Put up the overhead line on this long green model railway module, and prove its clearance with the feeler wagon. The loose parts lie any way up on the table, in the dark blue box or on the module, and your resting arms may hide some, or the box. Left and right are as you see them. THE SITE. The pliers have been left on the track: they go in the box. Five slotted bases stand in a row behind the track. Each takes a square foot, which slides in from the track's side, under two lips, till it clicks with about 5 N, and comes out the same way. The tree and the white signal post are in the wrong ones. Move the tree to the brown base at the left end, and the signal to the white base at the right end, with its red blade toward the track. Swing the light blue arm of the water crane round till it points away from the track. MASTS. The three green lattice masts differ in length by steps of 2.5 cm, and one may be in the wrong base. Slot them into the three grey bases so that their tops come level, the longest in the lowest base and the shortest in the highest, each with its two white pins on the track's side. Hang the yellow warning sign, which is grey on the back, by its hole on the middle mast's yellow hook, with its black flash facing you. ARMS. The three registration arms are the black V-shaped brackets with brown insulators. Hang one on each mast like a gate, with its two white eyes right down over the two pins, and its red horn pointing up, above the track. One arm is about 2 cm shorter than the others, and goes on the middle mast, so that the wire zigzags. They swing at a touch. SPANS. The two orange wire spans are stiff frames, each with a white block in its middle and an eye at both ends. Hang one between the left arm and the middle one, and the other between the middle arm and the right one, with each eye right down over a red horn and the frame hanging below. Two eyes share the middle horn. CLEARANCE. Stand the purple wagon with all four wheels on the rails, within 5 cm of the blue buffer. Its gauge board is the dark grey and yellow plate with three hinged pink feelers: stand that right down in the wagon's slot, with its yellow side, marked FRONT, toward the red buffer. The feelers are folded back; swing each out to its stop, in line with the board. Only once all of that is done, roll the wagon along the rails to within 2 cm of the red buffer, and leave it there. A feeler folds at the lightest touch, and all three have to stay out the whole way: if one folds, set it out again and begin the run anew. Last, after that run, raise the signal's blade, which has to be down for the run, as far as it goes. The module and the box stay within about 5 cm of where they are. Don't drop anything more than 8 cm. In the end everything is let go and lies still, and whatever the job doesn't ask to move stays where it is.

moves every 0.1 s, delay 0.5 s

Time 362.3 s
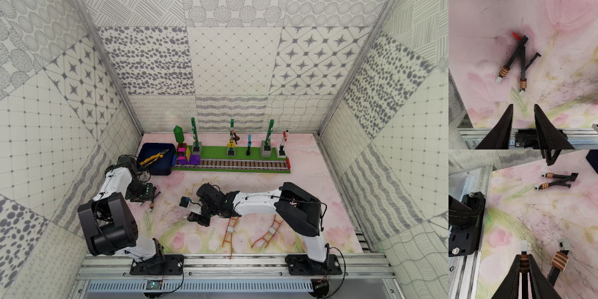C550 R466705327426567499513516598015 L416704344504600505600496508033

R492448546492524519490
R491447547492523520490
R491448547492523521490
R493451547492523521490
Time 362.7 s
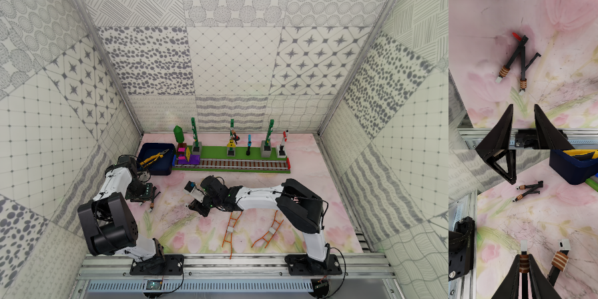C550 R467701338423562511535528590015 L416704344504600505600496508033

R494455547491522521490
R494459547491522521490
R494463547490521522490
R495466546490521521490
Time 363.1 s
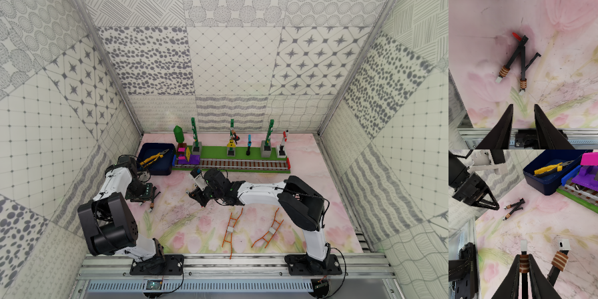C550 R466695350420555523550542576015 L416704344504600505600496508033

R496467546490520522490
R496465547490520522490
R497463547491519524490
R497462547491519524490
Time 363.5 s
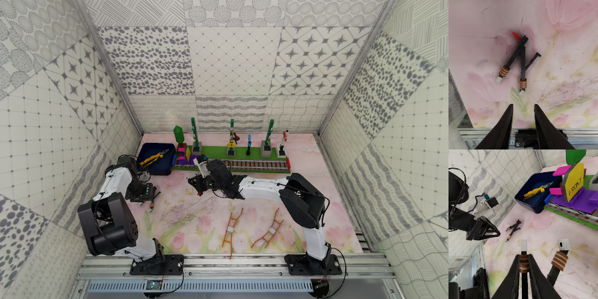C550 R466685362417544535556557560015 L416704344504600505600496508033

R499463546491518525490
R499464546491518525490
R499464546492517526490
R499464546492517526490
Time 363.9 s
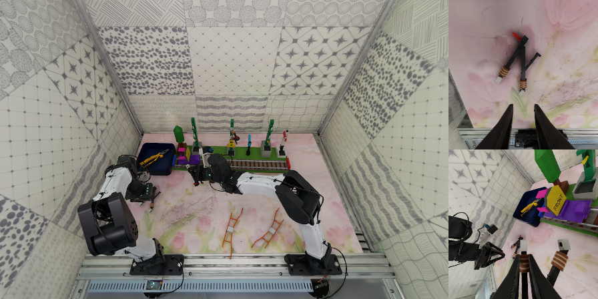C550 R465682372418537545556571543015 L416704344504600505600496508033

R500464546492516526490
R501464545492516527490
R503465543493514527490
R505467540493514526490
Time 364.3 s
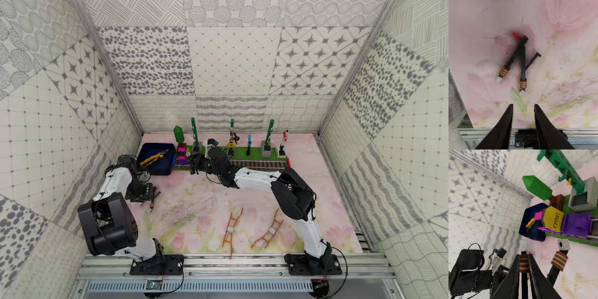C550 R465676384421527555546585525015 L416704344504600505600496508033

R506471536494512523490
R506474533496510521490
R506478529498508517490
R506483526499506513490
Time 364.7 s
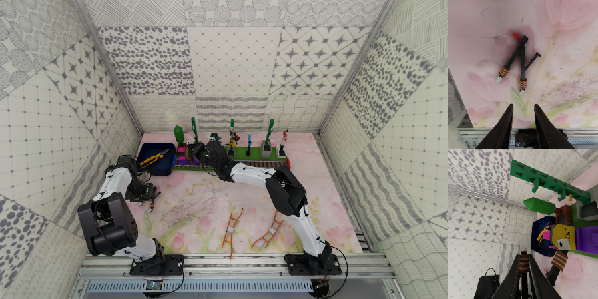C550 R463669398426515566527596509015 L416704344504600505600496508033

R505486520500504509490
R505488517501503506490
R504490515502502504490
R503491514502502503490
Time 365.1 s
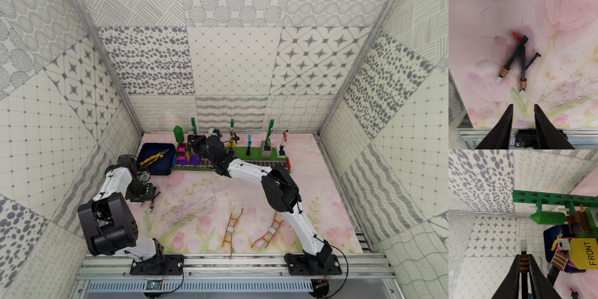C550 R464665408432506573508600499015 L416704344504600505600496508033

R503494514
R503496514
R502497514
R502497512
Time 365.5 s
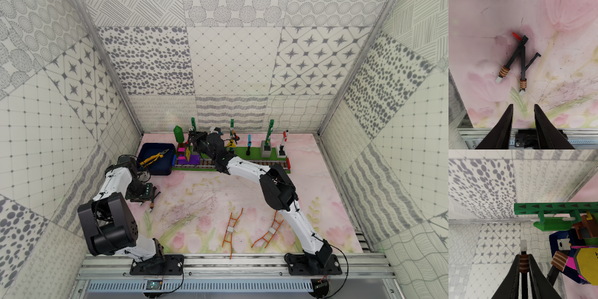C550 R464663413434503575501600497015 L416704344504600505600496508033

R502496509
R501496505
R501494504
R501494503
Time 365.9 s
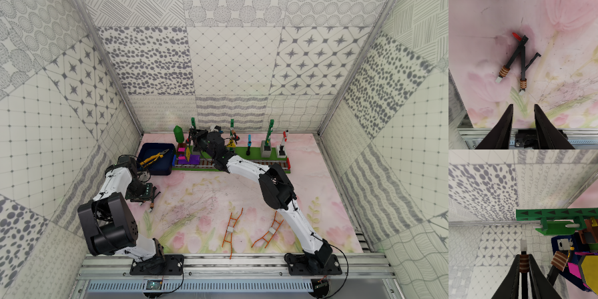C550 R465663416435501576499600498015 L416704344504600505600496508033

R501494503
R501495503
R501496502
R500499501
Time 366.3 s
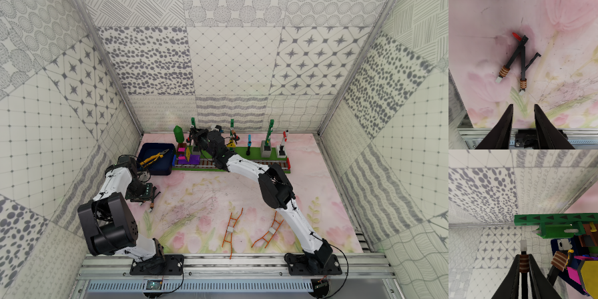C550 R465664418435501576499600498015 L416704344504600505600496508033

hold
hold
hold
hold
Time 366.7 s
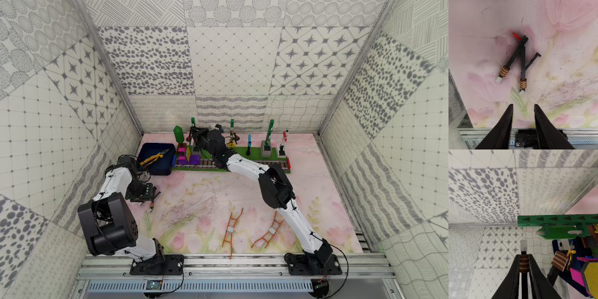C550 R466662419435500576498600499015 L416704344504600505600496508033

hold
hold
R498502501500499498490
R496504503499499496490
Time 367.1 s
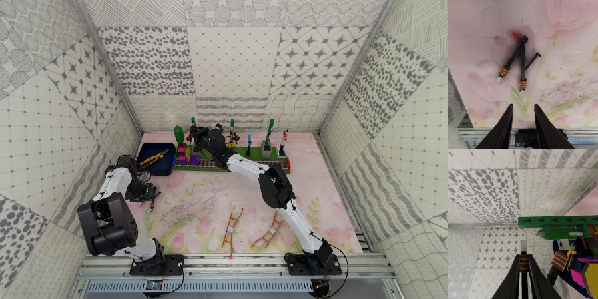C550 R466662419435500576498600499015 L416704344504600505600496508033

R496504504499499496490
R499504505500500496490
R501504506500500497490
R502503507
R502502508
R502501508
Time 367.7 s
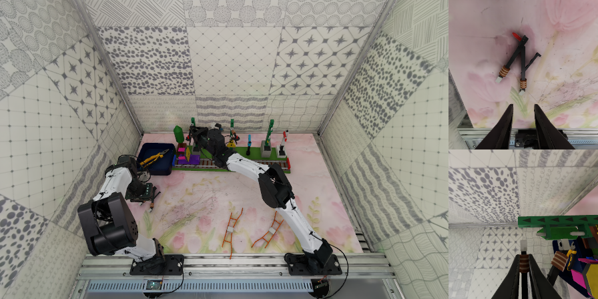C550 R465662419435501576499600498015 L416704344504600505600496508033

R502501507
R502501507
R501502505
R501501503
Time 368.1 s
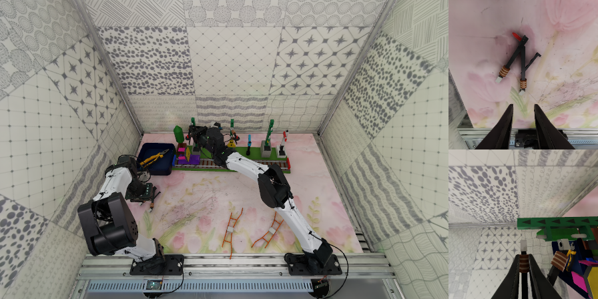C550 R464662421434502576500600498016 L416704344504600505600496508033

R502505502
R501507501
R501507501
R501507501
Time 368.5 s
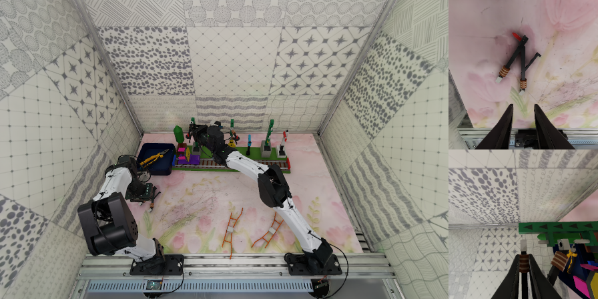C550 R464662423435502576500600498016 L416704344504600505600496508033

R501507501
R502506501
R502506501
R502506501
R501505501
R501501501
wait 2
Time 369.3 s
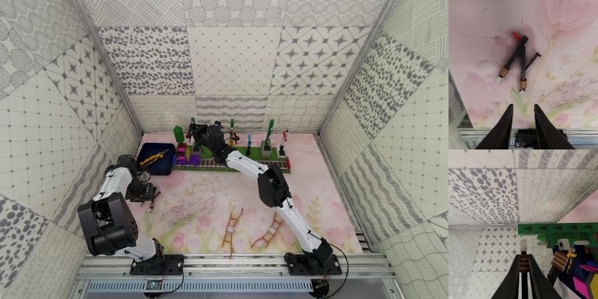C550 R464662423435503576501600497016 L416704344504600505600496508033

hold
hold
hold
hold
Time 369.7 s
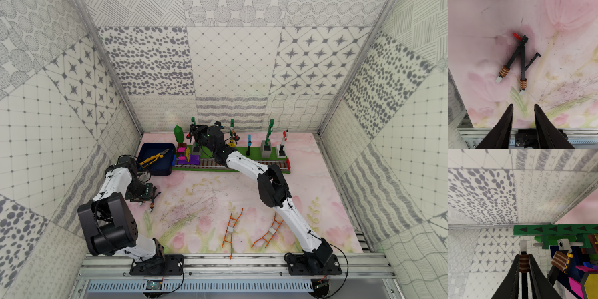C550 R465664423435503576502600498016 L416704344504600505600496508033

R501504500499500500490
R501508500498500500490
R501510501
R501507501498500501490
R500506501
R500508501
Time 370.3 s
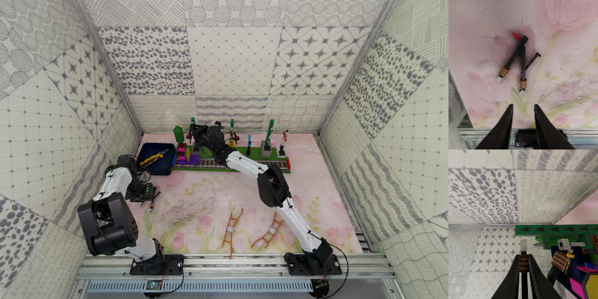C550 R465663423435503576502600498016 L416704344504600505600496508033

R500508501
R500509500
R500511500
R500511500
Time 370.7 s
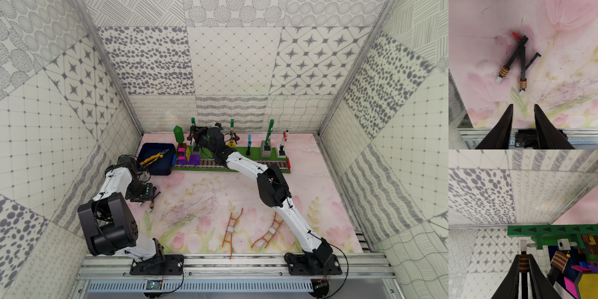C550 R465666423435504576503600497016 L416704344504600505600496508033

R500510501
R500507501
R500506501
R500504501
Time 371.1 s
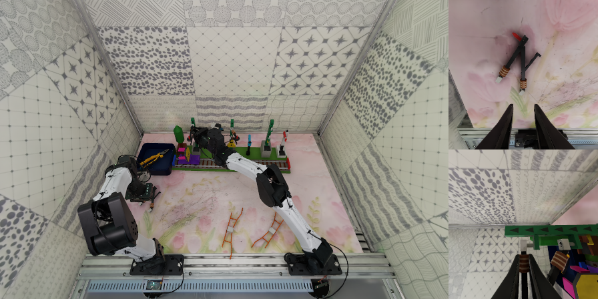C550 R465667423435503576502600498016 L416704344504600505600496508033

R501504501
R501503501
hold
hold
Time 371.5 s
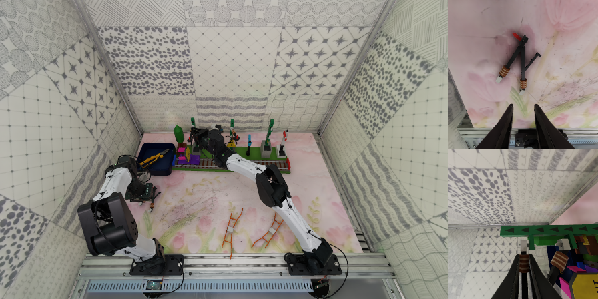C550 R465669423434503575502600498016 L416704344504600505600496508033

hold
hold
R498501498501500500490 L500512500500500500512
R497501496 L501523501500500499512
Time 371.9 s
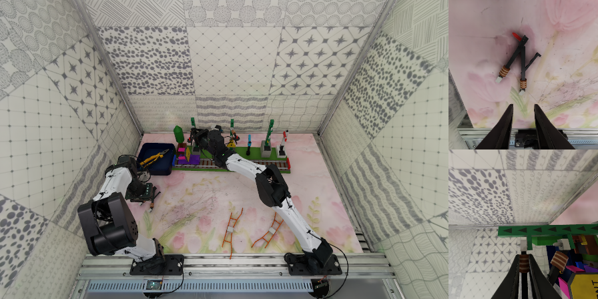C550 R465670423434504575502600497016 L416704344504600505600496508033

R497501496501500500522 L502530500499501499507
R497501496501500500522 L502531502
R497499497501500500519 L501527504
R497496497 L500524505
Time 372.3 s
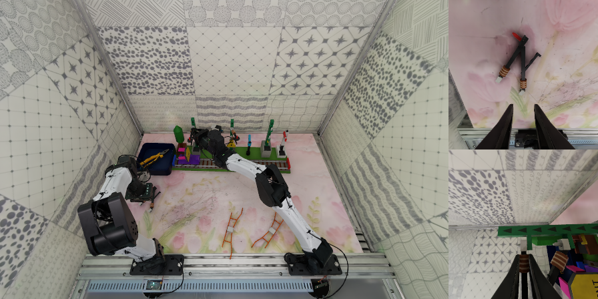C550 R465670424435504575501600496016 L416704344504600505600496508036

R497495497 L500522505
R497495497 L500521504
R504495496 L501519503
R509495496 L501516502
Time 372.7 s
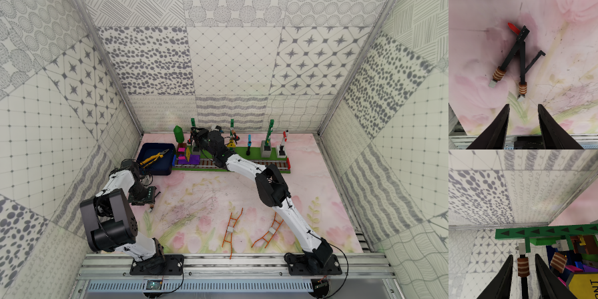C550 R465671423435504575501600496036 L416711344505600503600495508044

R509494496 L501512501
R510488494 L501510500
R511488494 L502508499
R512488494 L502508498
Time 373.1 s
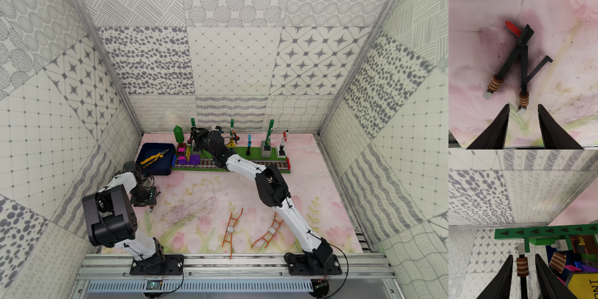C550 R465671423435504575501600496036 L416717345504600504600495508044

R512488494 L502508498
R511488494 L503508497
R511488493 L503508497
R509487494 L503508497
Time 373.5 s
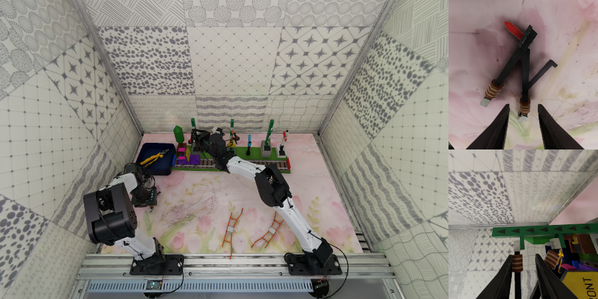C550 R467673422435502576500600498036 L415719345504600505600496508044

R506486495 L503507497
R503478496 L503507497
R502471497503499502500 L503507496
R502470497503500502500 L503506496
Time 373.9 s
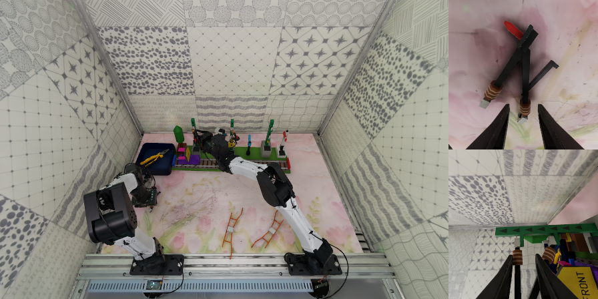C550 R470673421435502576500600497036 L415719345504600505600496508044

R502470497503499502500 L503505497
R502471497503499502500 L502502499
R502475498503500502500
R501486499
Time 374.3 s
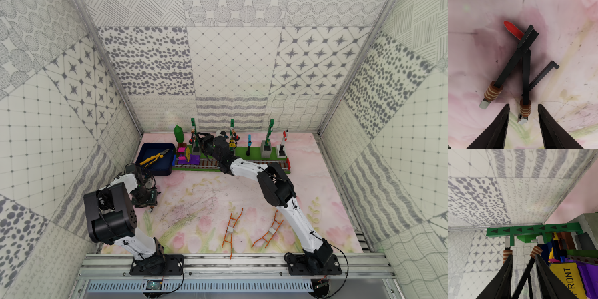C550 R471677420436506576503600494037 L415720346504600506600496508044

hold
R499507501
R499508501
R499508501
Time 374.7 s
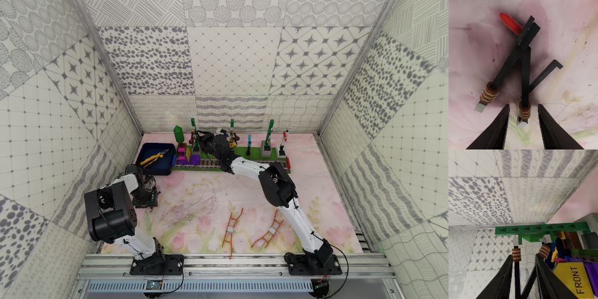C550 R472672420435504576501600496037 L416721345504600505600495508044

R499507501
R499507501
R499507501
R499507501
R499507501
R499506500
R499506500 L500500500500500500460
R499506500 L500500500500500500460
R499506500 L500500500500500500476
R499506500 L500500500500500500486
R499505500 L500500500500500500486
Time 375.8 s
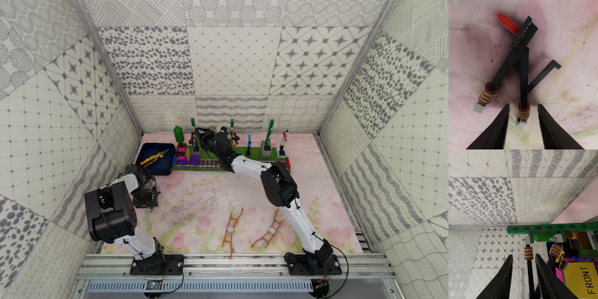C550 R472668419435502576500600498037 L416721345505600505600495508044

R499503500 L499500500500500500486
hold
hold
hold
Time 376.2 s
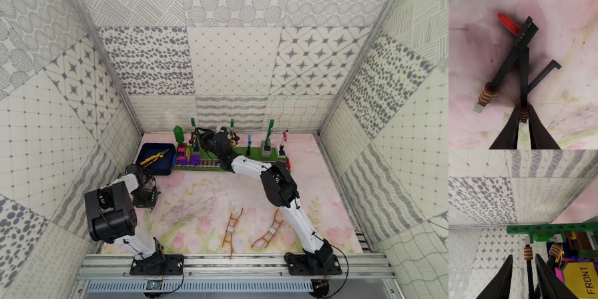C550 R472668420435502576500600498037 L416721345505600505600495508015

hold
R501491487 L500496500
R503483475 L500492500
R506475465 L500489500
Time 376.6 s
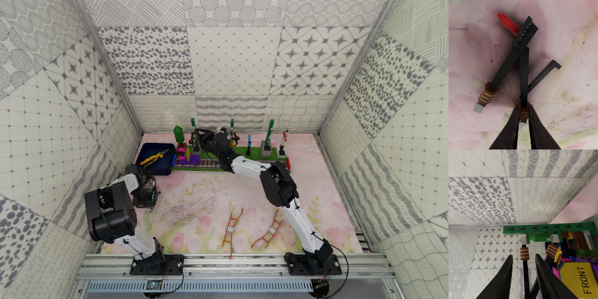C550 R472670420435503576501600497037 L416721345505600505600495508015

R508453458503500503500 L500480500
R510433455506500506500 L500471500
R511435469507501507500 L499472502
R514442473507502507500 L498469504503500502490
R522458473504501505500 L508475507507503500490
R530472467501499503500 L517478511511506499490
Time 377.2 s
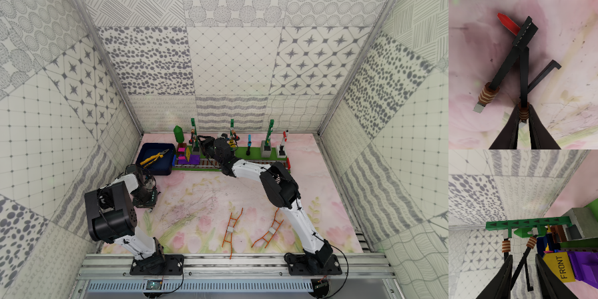C550 R473678414435512575507599491037 L416721345505600504600495508015

R531470465500498503500 L522481515515508498490
R534467470499494504500 L528484515516509497490
R538469474496490505500 L530486515517510496490
R533476478494488504500 L526487515516509497490
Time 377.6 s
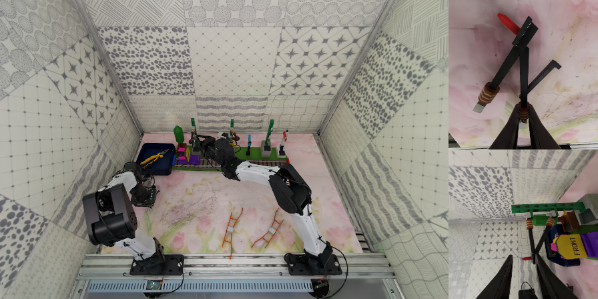C550 R474666404434507575504600494037 L416716344506600503600494508015

R538487483491487502500 L527485517519510496490
R538496481488485501500 L529484518520510496490
R530500478488485500500 L525485517518509496490
R531499476487484500500 L527483519519510496490
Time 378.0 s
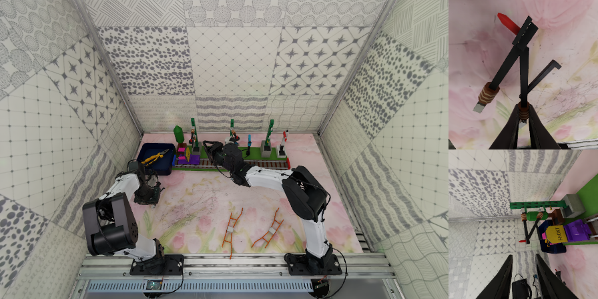C550 R484665394432513573508599490037 L424712346509599512600491498015

R532498474487483500500 L528483522520510496490
R529498475488484500500 L526484519519510496490
R533499475487484499500 L528482520520510496490
R533502472487482499500 L529480522521510495490
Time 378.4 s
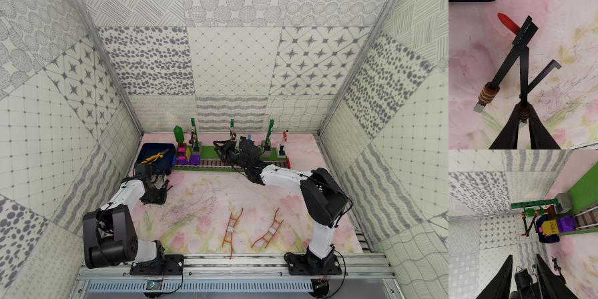C550 R496664392426518565509598483037 L433710348515596523598488486015

R528502472489484499500 L527481520520509496490
R532503471488483498500 L529479522521510495490
R533504469487482498500 L531478524523510494490
R527500472490484498500 L526479522520508494490
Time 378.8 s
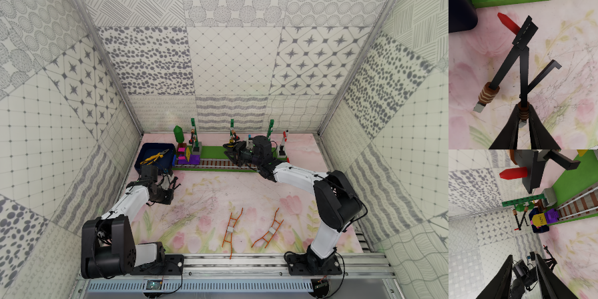C550 R505666389420526554513596473037 L441708350521592532596487475015

R515497476491486500500 L529477523522509494490
R500494478493485502500 L533473525524510493490
R494491482496488503500 L541471526527513492490
R496494487497492503500 L544469527528514491490
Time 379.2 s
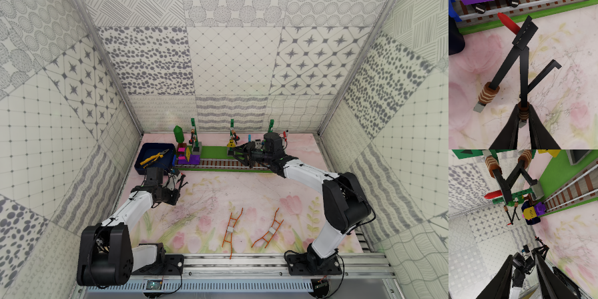C550 R516670385414534538519590462037 L450706353529586542592488462015

R497497489498495502500 L544466529529514490490
R499496492498496501500 L544466529530514490490
R499496493499497501500 L544466528530514490490
R499496494499497501500 L545465526530514490490
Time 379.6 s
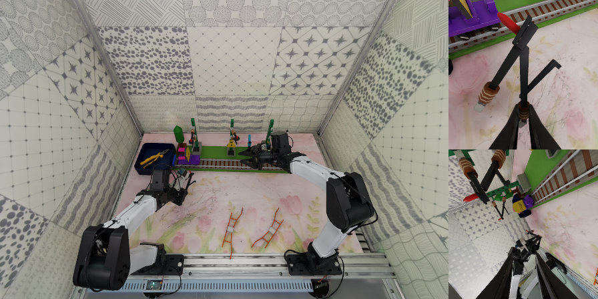C550 R522672381411539525525586455037 L460705356538578549586490450015

R499495496 L546462526531515489490
R499495497 L546460526532515489490
R499495499 L545459525532515489490
R500496500 L545457523532515489490
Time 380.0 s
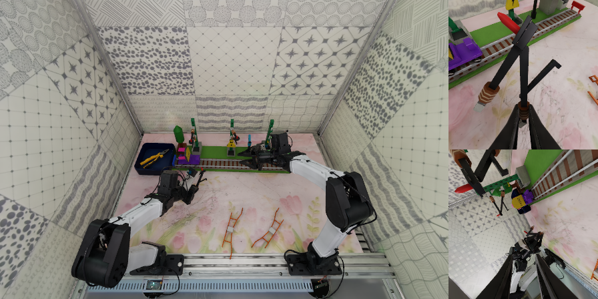C550 R522672380410538522526586455037 L471702360549567556578495437015

R500496501 L546454523533516488490
R500497500 L546450524533516488490
R500498500 L535449522529511489490
L532447521528510489490
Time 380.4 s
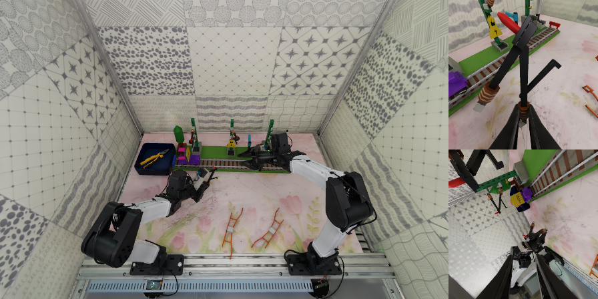C550 R521672378409538519526585454037 L486699364564551558566503425015

L529452517526510490490
L530459516524510491490
L523464512520508492490
L520465509519507492490
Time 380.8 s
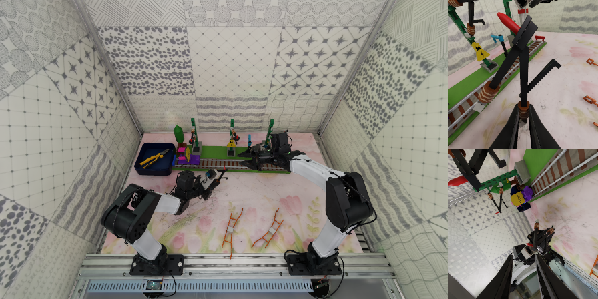C550 R521671378409538518526585455037 L499698368575537555554513417015

L518466508518506492490
L518469507517505493490
L517471506516505493490
L515471506516505493490
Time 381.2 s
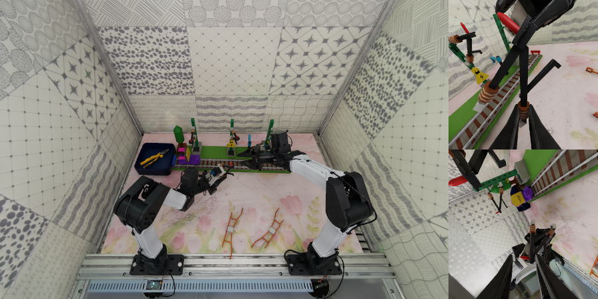C550 R521671378409538518526585455037 L507693371582525552547523415015

L514471507515504493490
L514472507515504493490
L512472506514504494490
L509473506512503494490
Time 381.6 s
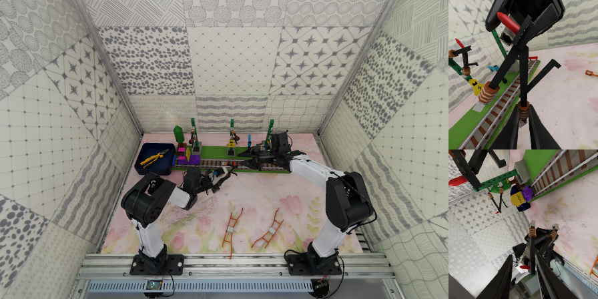C550 R521671378409538518526585455037 L511691372585518549543529414015

L506475505510502495490
L505476505509501495490
L504478505509500496490
L504478505508500496490
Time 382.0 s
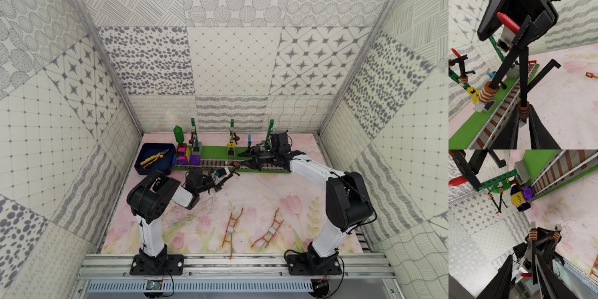C550 R521671378409538518526585455037 L514690372587514547540533415015

L503480504507500496490
L502486502505500497490
L501492501503500498490
L501496500
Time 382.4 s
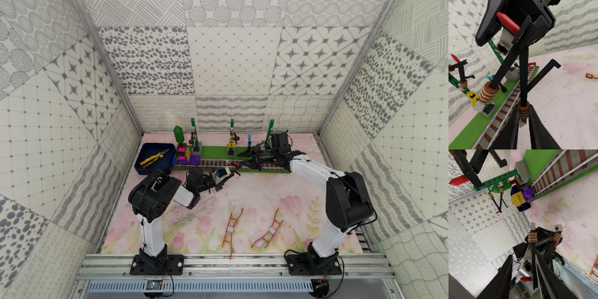C550 R521671378409538518526585455037 L515689372588512546539535415015

hold
hold
hold
hold
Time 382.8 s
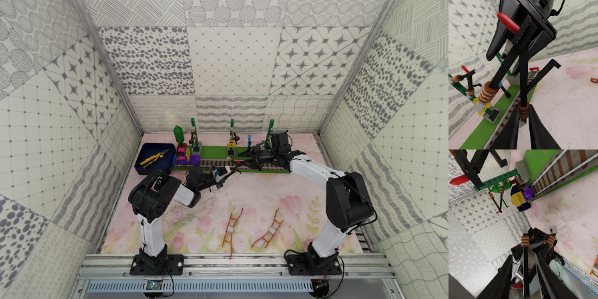C550 R521671378409538518526585455037 L516684374589506546540539417015

R493502500500501502500
R486504499499501504500
R487505499499501504500
R486509499498501502500
R487511503
R490512504497502500500
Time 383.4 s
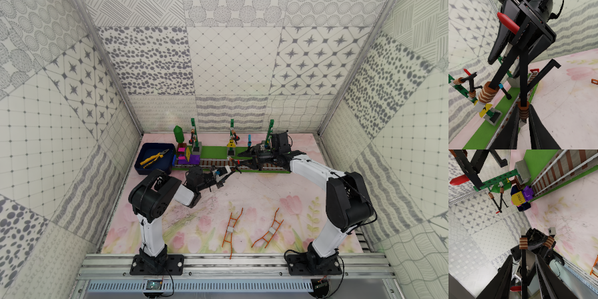C550 R521671378409537519526585455037 L516683373589505546540540418015

R490515504497501500500
R490517505496501499500
R491519505496501499500
R490519505496501499500
